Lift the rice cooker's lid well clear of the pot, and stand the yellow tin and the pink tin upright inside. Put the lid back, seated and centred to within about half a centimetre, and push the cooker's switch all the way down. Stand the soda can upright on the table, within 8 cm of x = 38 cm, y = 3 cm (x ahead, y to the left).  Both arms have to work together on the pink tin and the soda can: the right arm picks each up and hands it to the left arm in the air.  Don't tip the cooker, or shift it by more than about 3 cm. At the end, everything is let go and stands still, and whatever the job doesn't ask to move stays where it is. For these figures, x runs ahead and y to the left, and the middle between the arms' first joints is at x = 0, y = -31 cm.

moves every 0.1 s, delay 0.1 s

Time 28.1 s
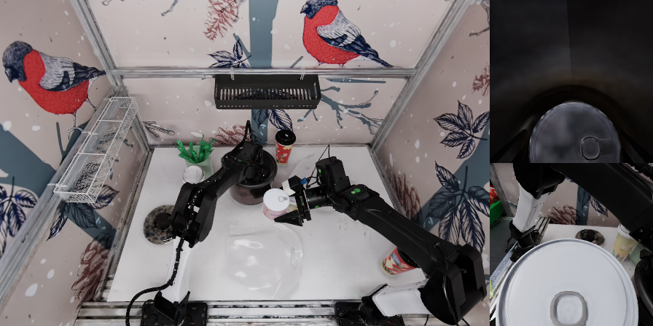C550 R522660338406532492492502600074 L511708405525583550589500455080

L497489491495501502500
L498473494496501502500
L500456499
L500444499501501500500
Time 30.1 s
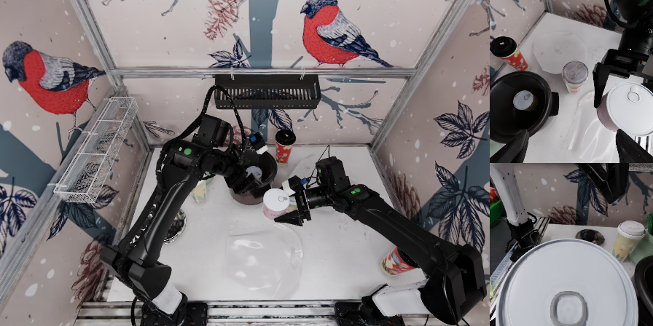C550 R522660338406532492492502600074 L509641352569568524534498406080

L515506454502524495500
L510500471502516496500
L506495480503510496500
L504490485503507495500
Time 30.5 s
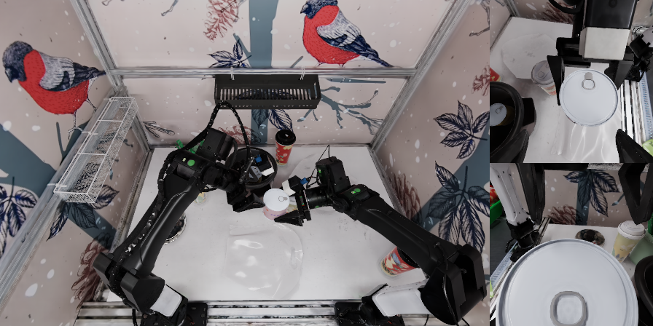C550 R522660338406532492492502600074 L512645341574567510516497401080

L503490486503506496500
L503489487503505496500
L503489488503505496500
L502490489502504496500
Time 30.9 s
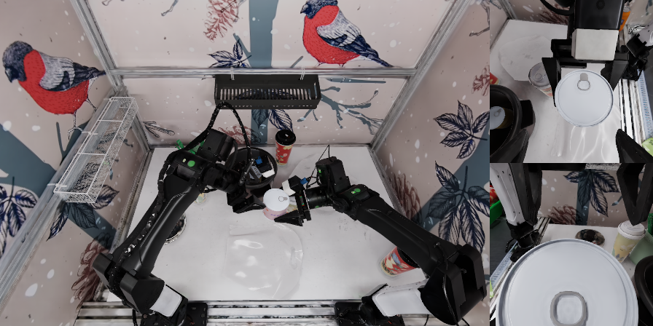C550 R522660338406532492492502600074 L513644340574566508513498401080

L502494493501503497500
L501498497
hold
L501502502
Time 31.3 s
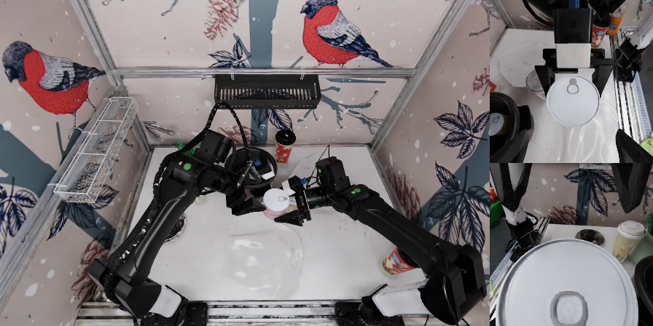C550 R522660338406532492492502600074 L513642337577564507510499400080

L501502502
L500502502
L500502502
L500502502
L501502502
L500502502
L500502502
hold
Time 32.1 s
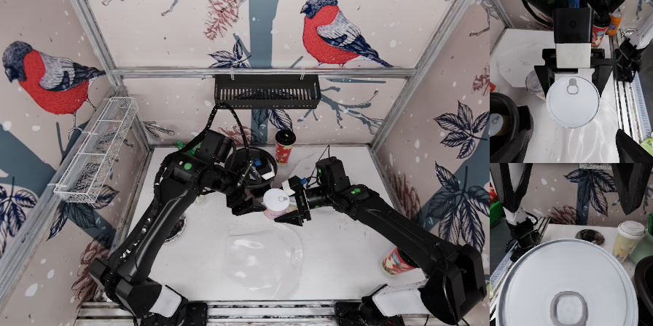C550 R522660338406532492492502600074 L513642337577564507509499400080

hold
hold
L506503503502499500510
L512506506503498499510
L517511506502498499506
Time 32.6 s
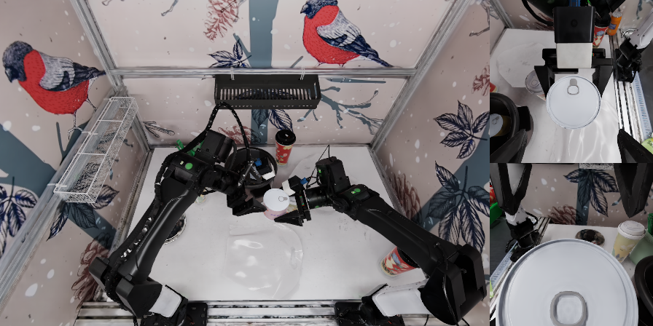C550 R522660338406532492492502600074 L514643338577564506509499400086

L518511506502497499500
L518510507503496499500
L518509507503496499500
L515509506502497500500
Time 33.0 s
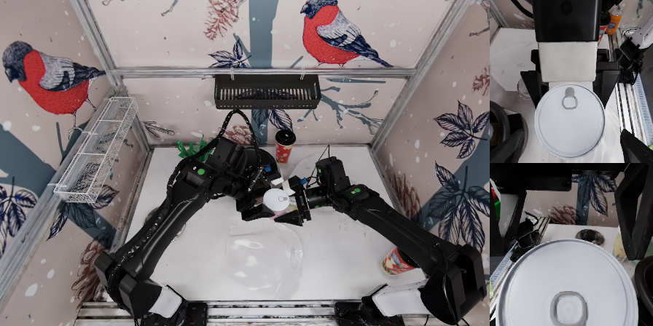C550 R522660338406532492492502600074 L520649337577564505508498400089

L513509505
L508507505
L504505505
L502499506501497501500
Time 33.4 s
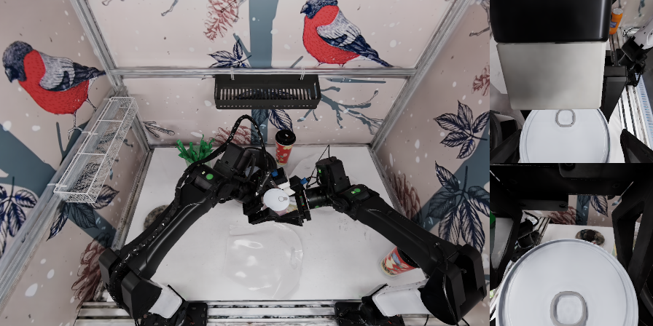C550 R522660338406532492492502600074 L524652337577564505507498400089

L501498506
L501498505
L500496504
L500494502
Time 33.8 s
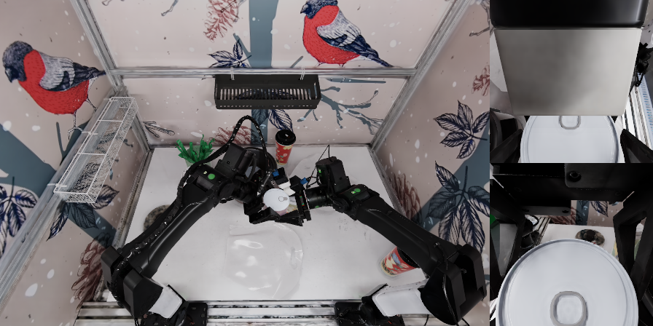C550 R522660338406532492492502600074 L524653338576565506509498400089

L500494501
L500496500
L500498500
hold
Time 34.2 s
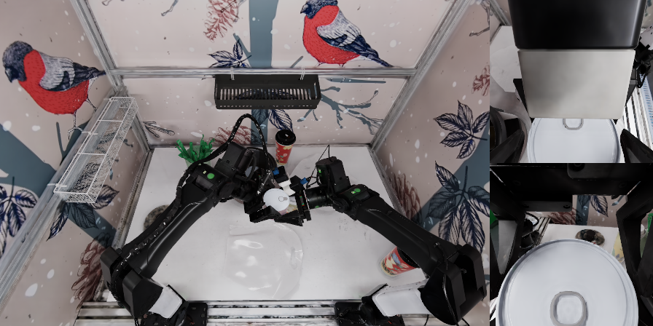C550 R522660338406532492492502600074 L524652338576564507510499401089

hold
L500499499500500499460
L500499499500500499460
L500499500501500499460
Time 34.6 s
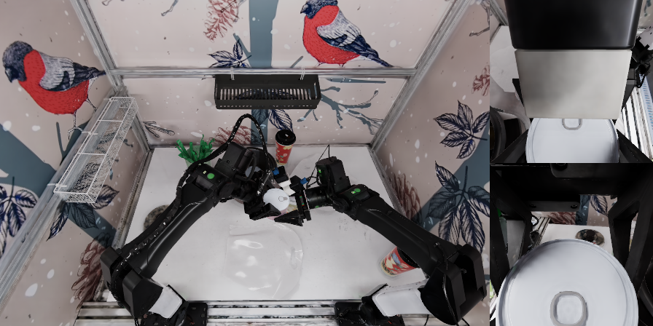C550 R522660338406532492492502600074 L524652338576564507510499401073

L500499500501500499460
L500499500501500499460
hold
hold
hold
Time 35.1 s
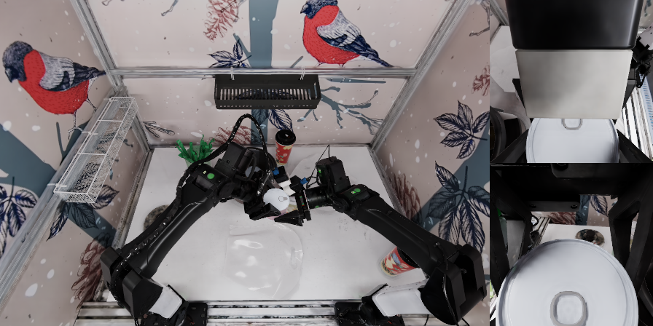C550 R522660338406532492492502600074 L524652338576564507510499401073

hold
hold
hold
R500499500500500500514
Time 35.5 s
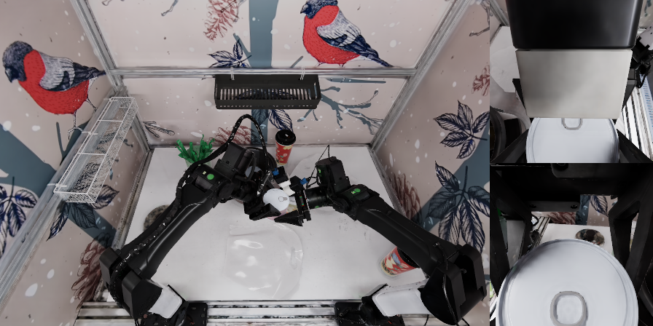C550 R522660338406532492492501600074 L524652338576564507510499401073

R501499500500500500511
R501499500500500500510
hold
hold
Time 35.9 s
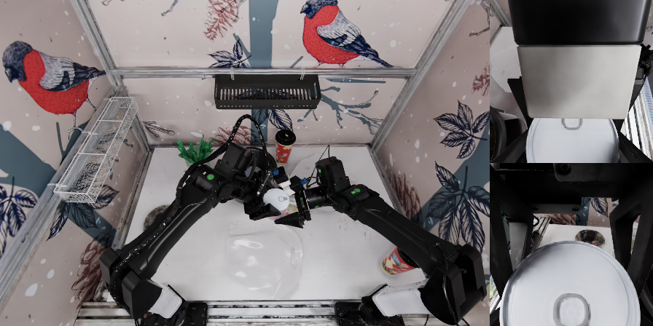C550 R522660338406532491491501600085 L524652338576564508510500401073

hold
R512503496499498499500 L489498494499502501490
R522505490498495499500 L479498489498504501490
R537503494498497499500 L466496513500490501490
R547500499499500500500 L457494540501475500490
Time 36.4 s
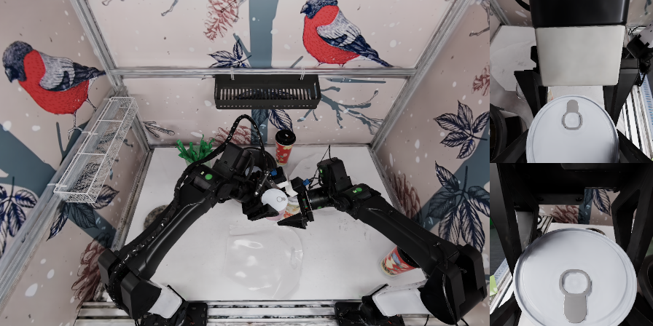C550 R525661337406532490490503599085 L521652338576564508511500401074

R555495519501512499500 L459504562501462500490
R559494533502522498500 L466513576500454501490
R564496537501533497500 L472522582499450500490
R567501535499539495500 L473523586500447499490
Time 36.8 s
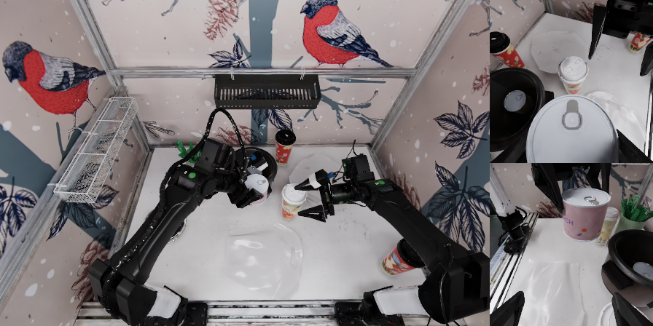C550 R543661346406533506507502600085 L509653354568565534544501410074

R571508525496544494500 L475526583500449499490
R575510521494546494500 L475528577501452499490
R580509513493548495500 L480523559501463499490
R584508508493550496500 L484518544502473500490
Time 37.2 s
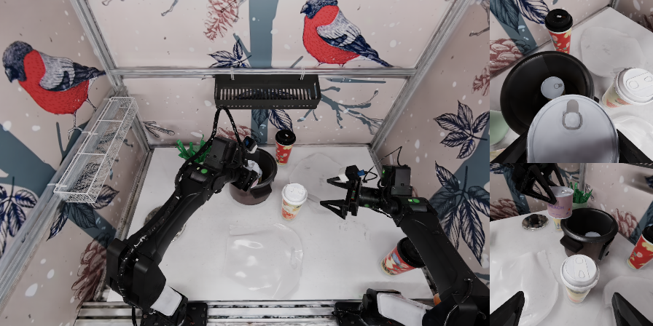C550 R566661353418536545549502587085 L504662375546567559579500439074

R586508502493550496500 L489509528502483500490
R586508499493551497500 L493503519503490500490
R586509494493551497500 L495501513502494500490
R586512488492551499500 L496501511502496500490
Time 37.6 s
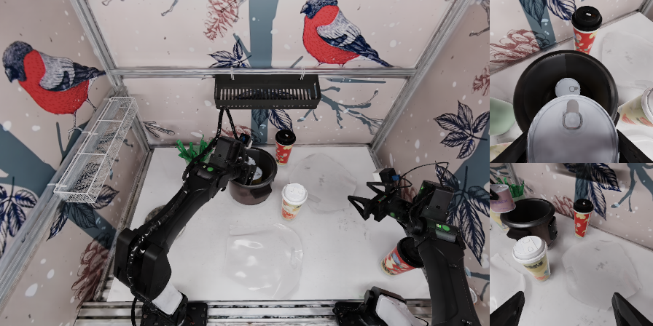C550 R593660353452540578586502552085 L501665382537567565587499451074

R585512479492551499500 L497502510502496501490
R583513472492551500500 L497502510502497501490
R578514462491551501500 L497502508501497501490
R576514455491551502500 L498502506
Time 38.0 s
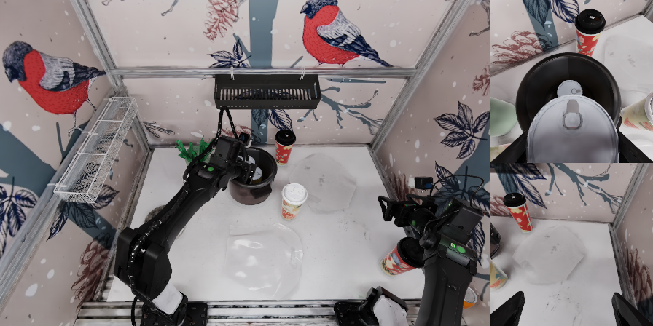C550 R618660346496544590600502503085 L501665383535566566588499453074

R573513447492552503500 L498499503
R571513442492552503500 L499497502
R563514437493550503500 L500496501
R556515433493549504500 L500496501
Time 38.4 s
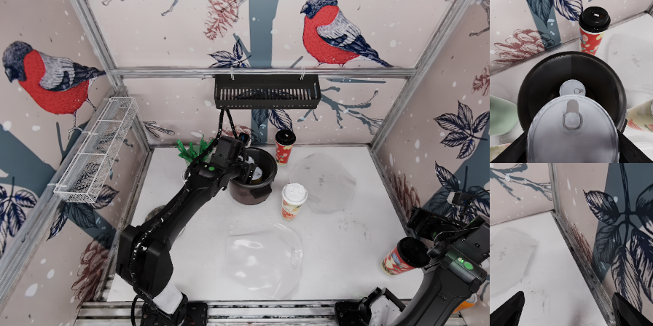C550 R640661331540548578589502454085 L500666384534567567589500455074

R543516428494545504500 L500496500
R532519425495542504500 L500496500
R521519421496539502500 L501497500
R515518421497537500500 L501498500
